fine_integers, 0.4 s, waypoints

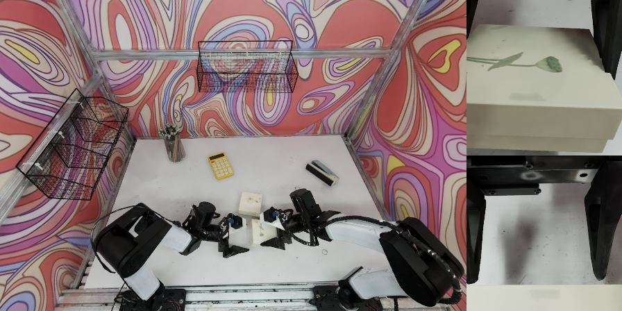R 196 -54 75, 1 85 -53, 100 -1 0, 86. L 188 12 49, 2 -91 -41, -100 -3 2, 90. Camera -116 48 845, 66 0 -75, -2 -100 -1
19602,-5444,7483,-16161,-16010,-8966,8624,18763,1153,4936,15423,-14812,9776,9038

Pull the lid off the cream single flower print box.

19661,-5476,7442,-16231,-15954,-9034,8296,19538,874,5242,15403,-14797,10205,9140
